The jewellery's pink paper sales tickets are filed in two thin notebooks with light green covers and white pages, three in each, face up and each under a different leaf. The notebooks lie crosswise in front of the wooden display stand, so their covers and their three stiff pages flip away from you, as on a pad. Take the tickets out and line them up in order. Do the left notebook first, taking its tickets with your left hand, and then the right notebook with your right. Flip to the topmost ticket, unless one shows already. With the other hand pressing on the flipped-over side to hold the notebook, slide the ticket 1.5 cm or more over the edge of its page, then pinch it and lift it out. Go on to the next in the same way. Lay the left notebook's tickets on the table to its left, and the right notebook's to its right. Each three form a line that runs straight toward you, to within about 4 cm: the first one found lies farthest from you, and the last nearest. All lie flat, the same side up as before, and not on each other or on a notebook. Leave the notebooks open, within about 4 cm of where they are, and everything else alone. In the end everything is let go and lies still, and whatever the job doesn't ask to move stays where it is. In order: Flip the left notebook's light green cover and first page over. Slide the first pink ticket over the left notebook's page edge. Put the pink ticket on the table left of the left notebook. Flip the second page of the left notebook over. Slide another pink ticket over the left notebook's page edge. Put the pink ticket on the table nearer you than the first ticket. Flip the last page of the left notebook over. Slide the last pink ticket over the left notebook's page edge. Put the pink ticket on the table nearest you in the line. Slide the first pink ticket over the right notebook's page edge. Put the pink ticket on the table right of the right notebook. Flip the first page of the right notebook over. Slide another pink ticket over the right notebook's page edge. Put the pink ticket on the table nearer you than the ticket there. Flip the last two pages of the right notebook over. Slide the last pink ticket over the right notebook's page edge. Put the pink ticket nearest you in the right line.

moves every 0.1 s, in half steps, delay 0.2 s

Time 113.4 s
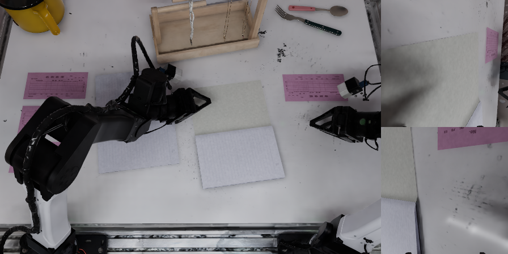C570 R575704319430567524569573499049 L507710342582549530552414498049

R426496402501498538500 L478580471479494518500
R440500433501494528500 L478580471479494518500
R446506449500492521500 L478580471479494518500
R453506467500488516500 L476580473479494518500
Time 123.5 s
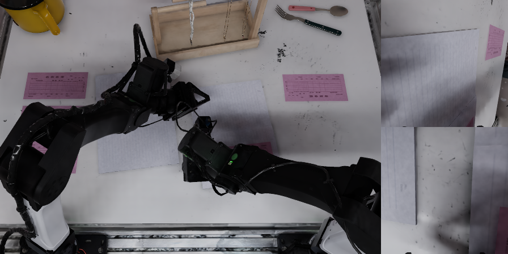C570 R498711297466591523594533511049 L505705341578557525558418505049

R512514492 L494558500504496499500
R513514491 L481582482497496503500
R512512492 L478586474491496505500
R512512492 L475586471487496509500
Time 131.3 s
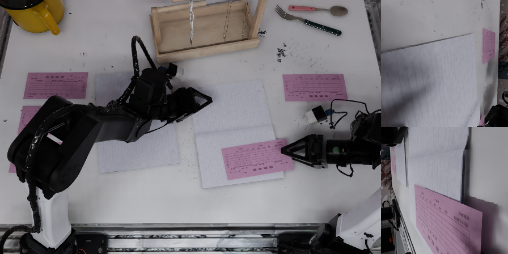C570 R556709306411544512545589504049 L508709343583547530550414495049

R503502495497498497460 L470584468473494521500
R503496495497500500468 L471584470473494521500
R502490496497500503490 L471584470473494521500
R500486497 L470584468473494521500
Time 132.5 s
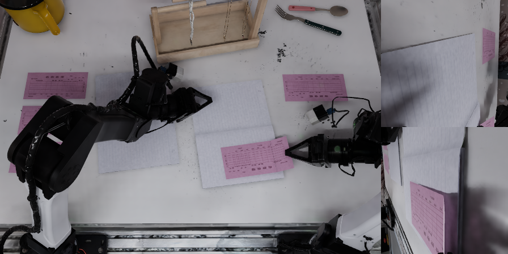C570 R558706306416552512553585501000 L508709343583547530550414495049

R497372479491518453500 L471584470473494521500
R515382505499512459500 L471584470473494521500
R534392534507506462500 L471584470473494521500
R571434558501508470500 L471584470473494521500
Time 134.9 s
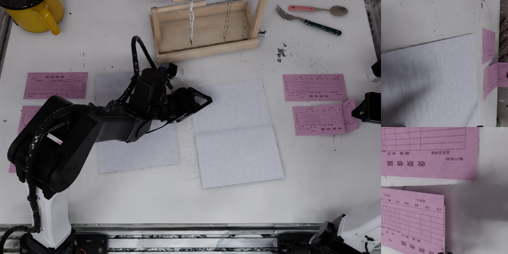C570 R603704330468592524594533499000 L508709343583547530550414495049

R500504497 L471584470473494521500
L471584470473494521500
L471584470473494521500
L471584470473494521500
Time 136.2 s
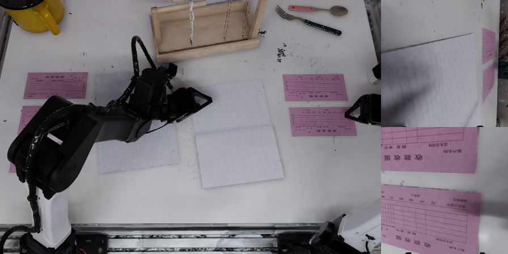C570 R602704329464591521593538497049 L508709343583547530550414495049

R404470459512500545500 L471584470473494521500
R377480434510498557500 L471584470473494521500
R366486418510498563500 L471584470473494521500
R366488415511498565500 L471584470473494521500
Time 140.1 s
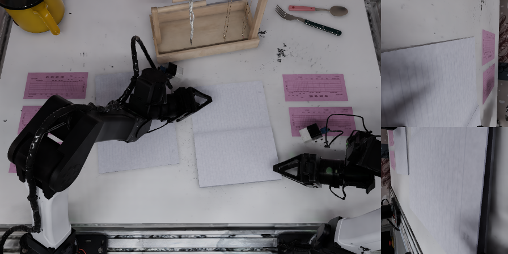C570 R550707294412546515547588502049 L507709343583546531550414495049

R488446523 L473584465472496519500
R491444526 L473584465472496519500
R495450528496506501500 L473584465472496519500
R499468520496506501500 L473584465472496519500
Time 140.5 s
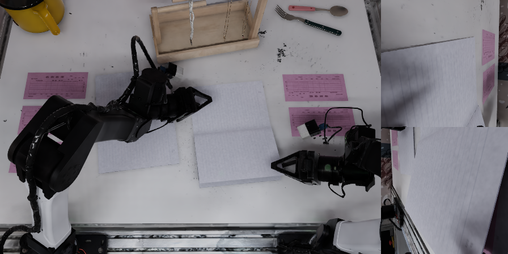C570 R548701296413546515547588504049 L507709343583546531550414495049

R500482513496504501500 L473584465472496519500
R502488511 L471584464470496521500
R502488511 L471584464472496519500
R503488513 L473584465472496519500
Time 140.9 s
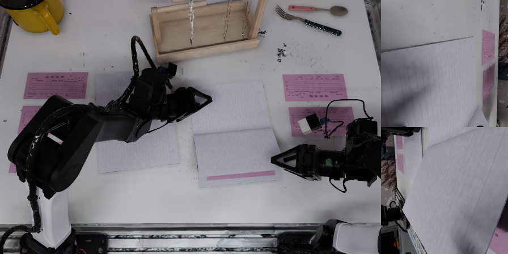C570 R547699297413546515547588501049 L507709343583546531550414494049

R505488515 L473584465472496519500
R503490513 L471584464470496521500
R502494509 L471584464472496519500
R500498503 L473584465472496519500
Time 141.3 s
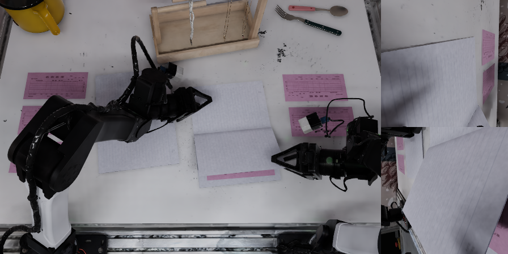C570 R547698298413546515547588500049 L507709343583546531550414494049

L473584465472496519500
L471584464470496521500
L471584464472496519500
L473584465472496519500
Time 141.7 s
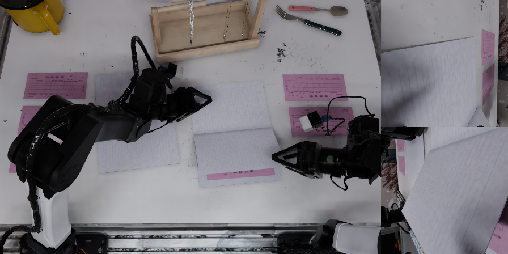C570 R548697298413546516547588500049 L507709343583546531550414494049

R500502500497502500500 L488542486470496521500
R502502499494502500500 L507502508467496523500
R498486504488502495500 L504486505469496522500
R495472510482502489500 L496476495478498517500
R491436550491498484500 L480470480489504509500
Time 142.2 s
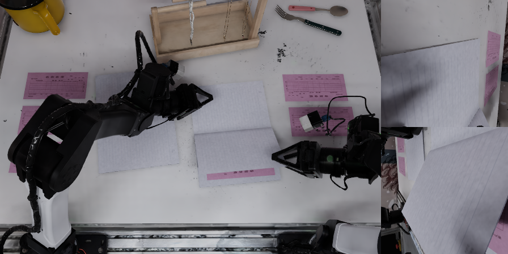C570 R547697298413546516547588498049 L508709346579554528556417503049

R489414586500498482500 L470450478498508501500
R489426625504498486500 L442448473504508499500
R491452645499502490500 L416454467505508496500
R492504641491504492500 L409462471505506496500
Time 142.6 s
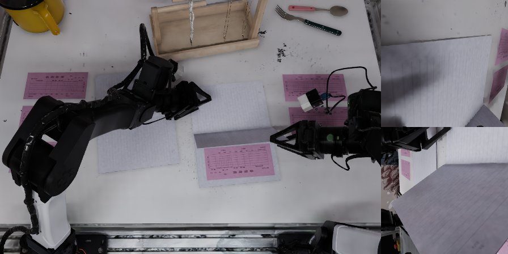C570 R544681312415550516551585507049 L504708342577560523560420507049

R495532631491504492500 L418464478505506496500
R499550596494506487500 L449466486507506496500
R503558571497506481500 L467466489507506496500
R507556502499510472500 L488470492507506496500
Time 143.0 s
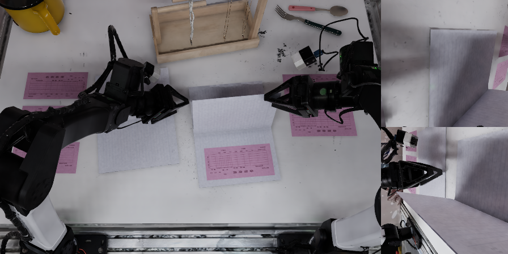C570 R542681332415551514552586504049 L489706339576560524560421509049

R510550454501512462500 L498472494506506495500
R508548406501520452500 L500474497506504495500
R505540387505526445500 L500474497506504495500
R475542400513530441500 L500474500506504495500
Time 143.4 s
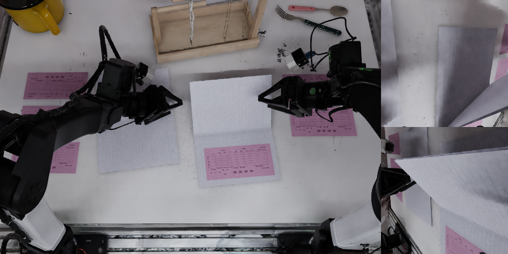C570 R540688326422561514562578500049 L487705338576560523560421508049

R450552421517534440500 L501472502506504495500
R413566445515528444500 L501474502507502496500
R399572466515526447500 L501482502506502498500
R390572489513522451500 L501490502
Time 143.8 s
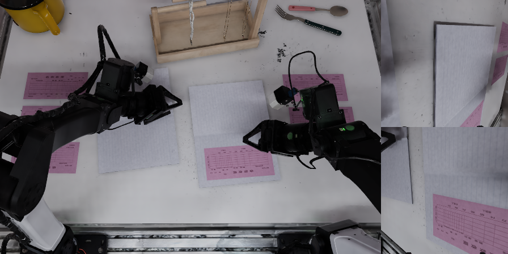C570 R528693303440578518580560506049 L487703338577559523559420507049

R386570503513518457500
R397550528515520466500
R403528544520518477500
R433512548519516486500
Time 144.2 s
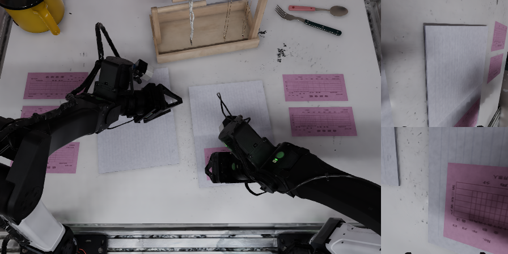C570 R509704293458590513591541510049 L487702338578558523559419505049

R456510541518512490500
R482508534515512493500
R496506530513510494500
R501504528512510495500
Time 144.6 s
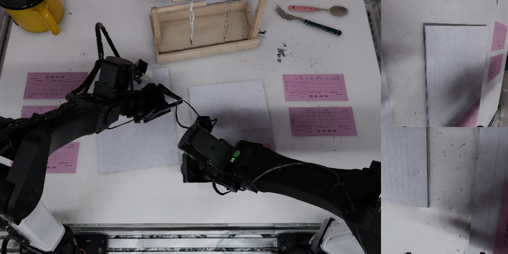C570 R497707295464592517593535510049 L487702338578558523559419505049

R502504527512508495500
R502504527512508495500
R502504527512508495500
R500504524510506496500
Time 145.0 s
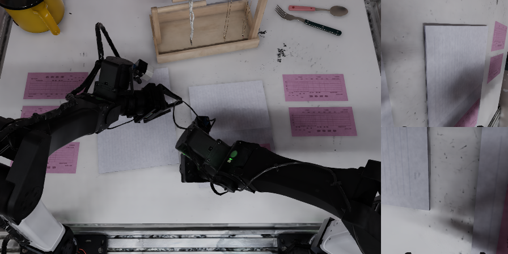C570 R497707295465592518594534509049 L487702338578558523559419505049

R500502518509504498500
R499500511504502499500
R501498507
hold
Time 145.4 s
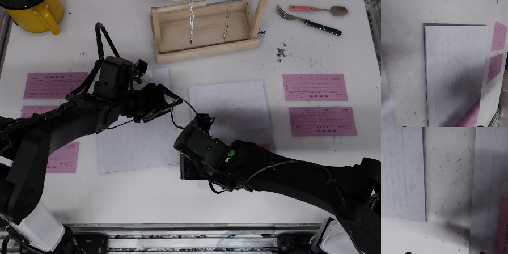C570 R497708298467592523594532508049 L487702338578558523559419505049

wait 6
R500502497
R500502497
hold
hold
hold
hold
hold
R501506502501500502500 L518504511500494500500
R502514506503500503500 L537506521500490500500
R501522504 L570510526500492500500
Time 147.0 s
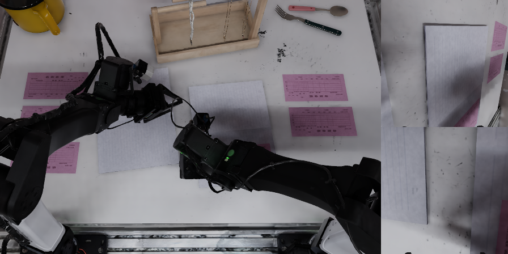C570 R496708298467592523594532508049 L487702338578558524559419505049

R507532502 L599510526502496499500
R515536495 L600506524505500496500
R521534490497500497500 L591504522506500495500
R516522491 L558510521506498495500
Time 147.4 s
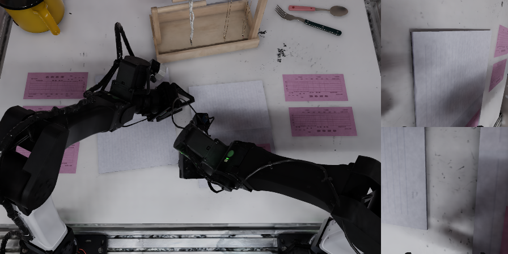C570 R496710299466591523594533509049 L500706340577560523560420506049

R510514496 L537516518506498495500
R509512498 L520520514508498493500
R509512498 L515520511511498491500
R509512498 L503538497508500493500
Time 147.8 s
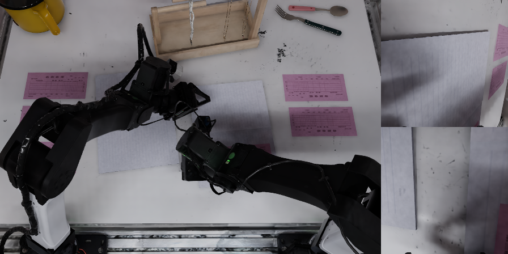C570 R497712298466591523594533508049 L506710342577559523559420505049

R509512495 L489566478500500497500
R507510496 L483578468493498504500
R507508496 L478590459484498509500
R507508496 L478590459478498514500
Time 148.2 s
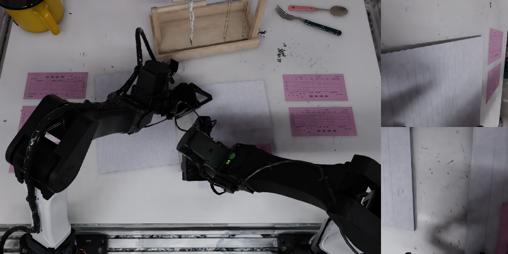C570 R497712298466591523594533509049 L508709344582550528553415496049

R509508495 L473590460475496517500
R509508495 L473592457472496519500
R510508494 L473592457470496521500
R509508495 L473592457470496521500
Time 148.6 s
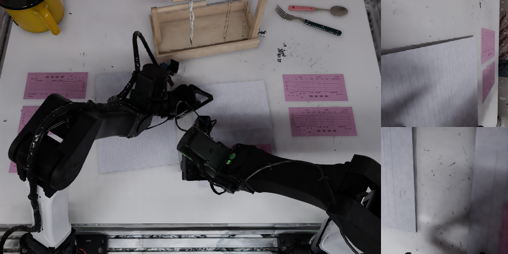C570 R497712298465591523594534509049 L508709344584547528551414493049

R510508494 L472592458470496521500
R509508495 L472592458470496521500
R510508494 L473592457470496521500
R518510500 L473592457470496521500
R528510505499498496500 L473592457470496521500
R545510503 L472592458470496521500
R561510500499498493500 L472592455470496521500
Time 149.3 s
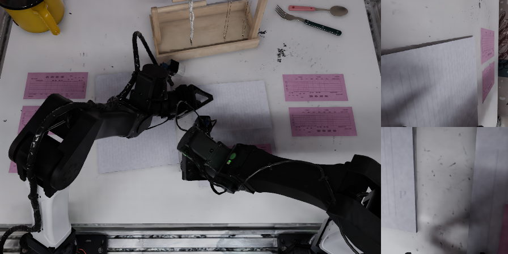C570 R497712299464590523593535509049 L508709344584546529550414492049

R573512495498500491500 L472592455470496521500
R574512491496500490500 L472592455469496522500
R562512489495500488500 L472592455469496522500
R548512488494502490500 L472592455469496522500
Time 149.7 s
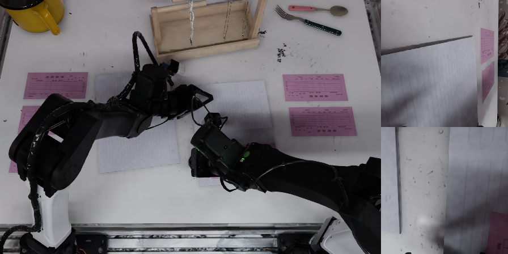C570 R503712301462589525593536509049 L508709344584546529550414492049

R541508478490502485500 L472590455470496521500
R546506468486502481500 L472590458470494521500
R523472472488496489500 L472590455470496521500
R497436481494490502500 L471592457469494522500
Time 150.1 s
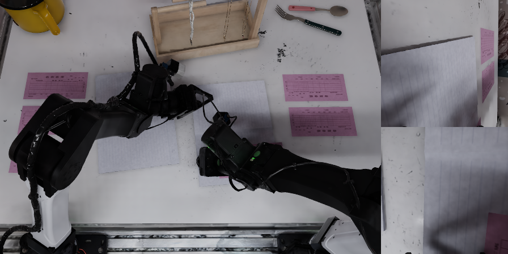C570 R508712301463590525593536509049 L508709344584546529550414492049

R508426482494480524500 L471592457469494522500
R519418489495472544500 L471592457469494522500
R575432486493470559500 L471592457469494522500
R612450474490468564500 L471592457469494522500
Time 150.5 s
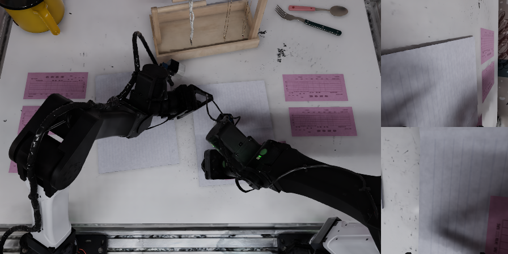C570 R512705298458589518591540511049 L508709344584546529550414492049

R631458471492470567500 L471592457469494522500
R628450471499468572500 L471592457469494522500
R622458485502474570500 L471592457469494522500
R618468499504482565500 L471592457469494522500
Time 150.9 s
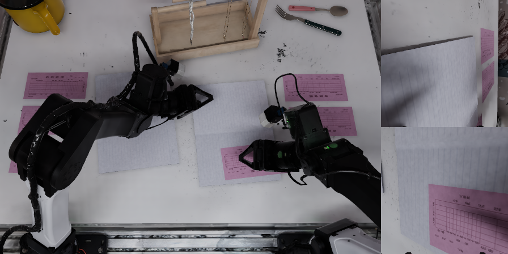C570 R535702300439577515579561506049 L508709344584546529550414492049

R594472514506488559500 L469592458469494522500
R578476520509492550500 L469592458469494522500
R546478513509494537500 L469592458469494522500
R530480514505498527500 L471592457469494522500
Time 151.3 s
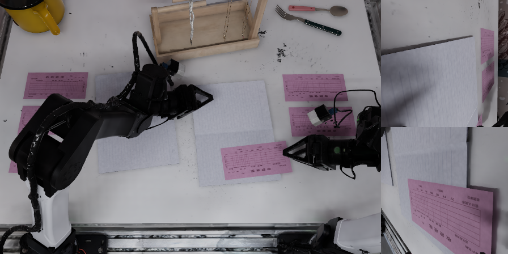C570 R561705304419557513557582500049 L508709344584546529550414492049

R508474506504500520500 L471592457469494522500
R500470506502500514500 L471592457469494522500
R491470502500500513500 L471592457469494522500
R493472504499502511500 L471592457469494522500
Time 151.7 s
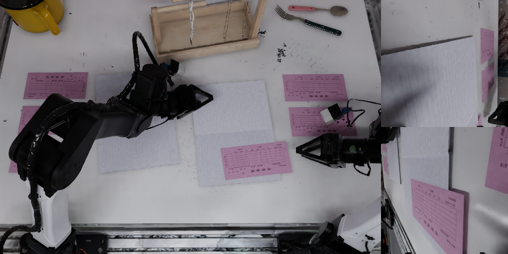C570 R565706305414550512551586503049 L508709344584546529550414492049

R494474505499502511500 L471592457469494522500
R494474505498504510500 L469592458469494522500
R495478504497504508500 L471592457469494522500
R496484501495502507500 L471592457469494522500
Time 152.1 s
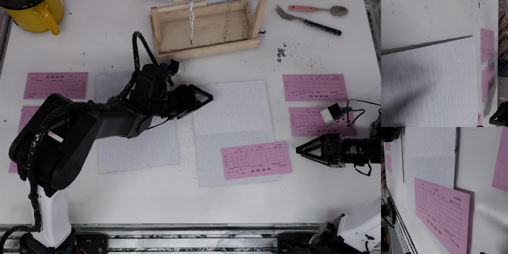C570 R565704305414549513549587504049 L508709344584546529550414492049

R497490500 L471592457469494522500
R500494500 L469592458469494522500
L469592458469494522500
L471592457469494522500
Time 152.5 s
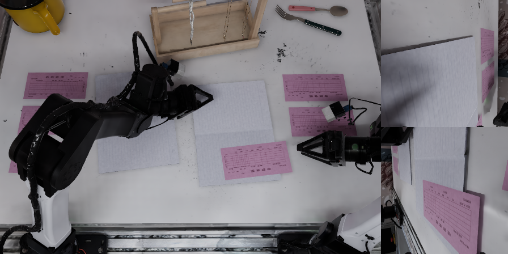C570 R564702306412546513546588502049 L508709344584546529550414492049

L471592457469494522500
L471592457469494522500
L471592457469494522500
L471592457469494522500
R497510500501504502517 L471592457469494522500
R493516498502510506517 L469592458469494522500
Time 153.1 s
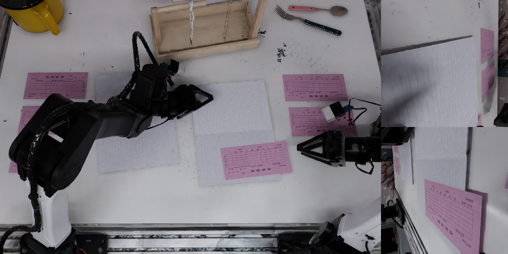C570 R564702305412545513546589502049 L508709344584546529550414492049

R490522498504516510509 L469592458469494522500
R488526495502520511500 L471592457469494522500
R489526499503520513500 L471592457469494522500
R490526504505522512500 L471592457469494522500
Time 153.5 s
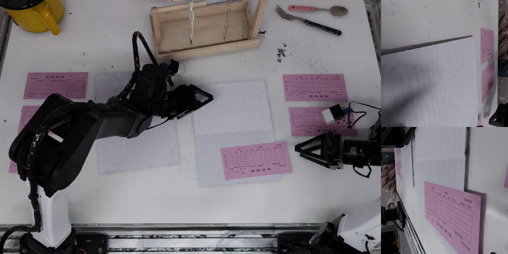C570 R563703305411543517544590501065 L508709344584546529550414492049

R487522506506520510500 L471592457469494522500
R484518506505516509500 L471592457469494522500
R482510507504512505500 L471592457469494522500
R481508506504506499500 L469592458469494522500
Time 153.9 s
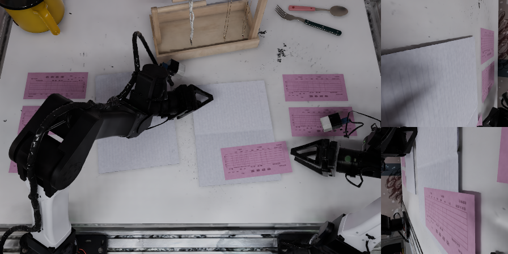C570 R561707304411536526537593497065 L508709344584546529550414492049

R479510503505502496500 L469592458469494522500
R479510500505498493500 L471592457469494522500
R487510500503500495500 L471592457469494522500
R493510501502500493500 L471592457469494522500
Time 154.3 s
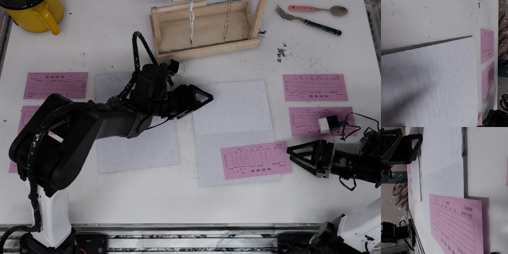C570 R558707304411533530534594497065 L508709344584546529550414492049

R497510500502498493500 L471592457469494522500
R496510498503498492500 L471592457469494522500
R497510497503496492500 L469592458469494522500
R497510497503496492500 L469592458469494522500
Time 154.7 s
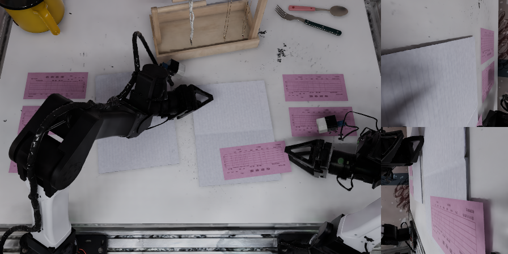C570 R558707305411533531533594496065 L508709344584546529550414492049

R497510497502496493500 L471592457469494522500
R499510496502498493500 L471592457469496522500
R499510496500498494500 L471592457469494522500
R500510497 L471592457469494522500
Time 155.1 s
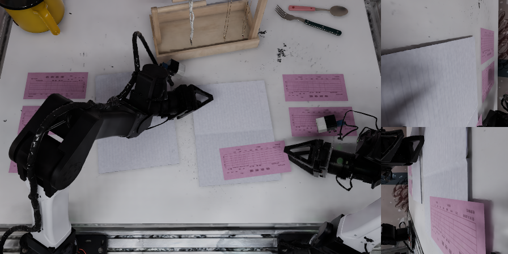C570 R557707305411533531535594498065 L508709344584546529550414492049

R500510497 L472590455470496521500
R502510496 L471592457469494522500
R502506496496498495460 L471592457469494522500
R500504494496498495460 L471592457469494522500
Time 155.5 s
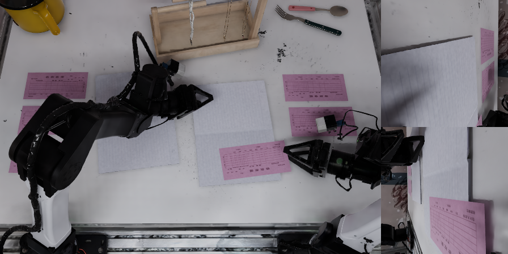C570 R557707305411534531535594498065 L508709344584546529550414492049

R499496496497500500460 L471592457469494522500
R497488497498500504473 L471592457469494522500
R497482500500502506483 L471592457469494522500
R497478500500502506500 L469592458469494522500
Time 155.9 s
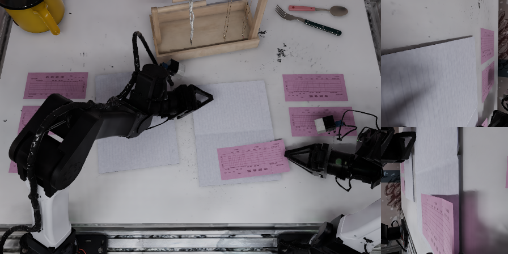C570 R557709304412538529539592498000 L508709344584546529550414492049

R497476500498502507500 L469592458469494522500
R496476498497502508500 L469592458469494522500
R497478500494502508500 L471592457469494522500
R498480501492504507500 L471592457469494522500
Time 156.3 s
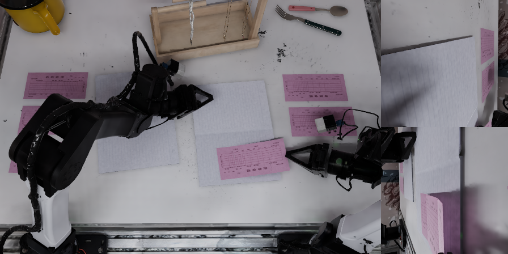C570 R557708304412539529540592499000 L508709344584546529550414492049

R501470502490506495500 L471592457469494522500
R503462500490510485500 L471592457469494522500
R502442499499510474500 L471592457469494522500
R497434497505508472500 L471592457469494522500
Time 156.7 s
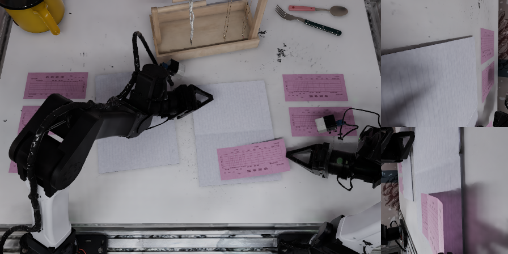C570 R558706304414542529543590497000 L508709344584546529550414492049

R497442500509506479500 L471592457469494522500
R493456498504504489500 L471592457469494522500
R496478495 L469592458469494522500
R496488495494502505500 L469592458469494522500
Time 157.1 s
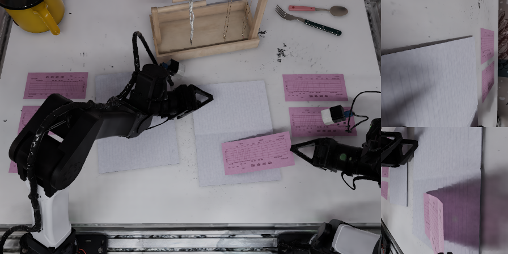C570 R558696305424554536559580505000 L508709344584546529550414492049

R497490497495502507500 L471592457469494522500
R497488500497502505500 L471592457469494522500
R497488500498502507500 L471592457469494522500
R497488500498502507500 L471592457469494522500
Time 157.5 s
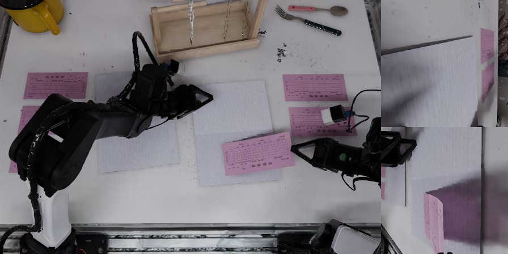C570 R558696305425556536560580503000 L508709344584546529550414492049

R496488501500500506500 L471592457469494522500
R497488503 L471592457469494522500
R498486504 L469592458469494522500
R500488506 L469592458469494522500
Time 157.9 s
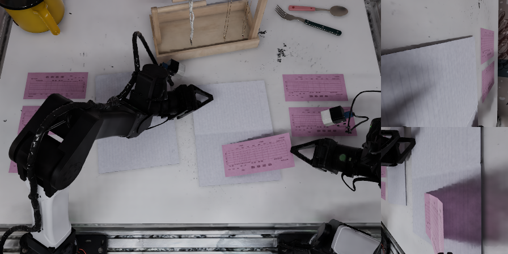C570 R558696304425556534560580500000 L508709344584546529550414492049

R500490506 L469592458469494522500
R498494504 L471592457469494522500
L471592457469496522500
L471592457469494522500
